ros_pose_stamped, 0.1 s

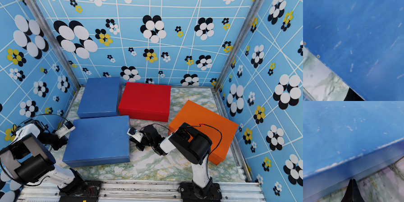R 255 67 45, 26 84 -47, 95 -30 -1, 0. L 219 427 83, 27 -29 -92, -64 -77 5, 0. Camera -120 -68 873, 64 2 -77, 2 -100 -1
right_pose: {position: {x: 0.2546, y: 0.0668, z: 0.0447}, orientation: {x: -0.692, y: -0.506, z: -0.414, w: 0.307}}
right_gripper: {position: 0.0000}
left_pose: {position: {x: 0.2189, y: 0.4271, z: 0.0834}, orientation: {x: 0.923, y: -0.327, z: 0.181, w: 0.093}}
left_gripper: {position: 0.0000}

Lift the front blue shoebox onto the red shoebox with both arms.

right_pose: {position: {x: 0.2419, y: 0.0831, z: 0.0638}, orientation: {x: -0.652, y: -0.521, z: -0.432, w: 0.340}}
left_pose: {position: {x: 0.2156, y: 0.3954, z: 0.0884}, orientation: {x: 0.911, y: -0.323, z: 0.208, w: 0.148}}
left_gripper: {position: 0.0003}
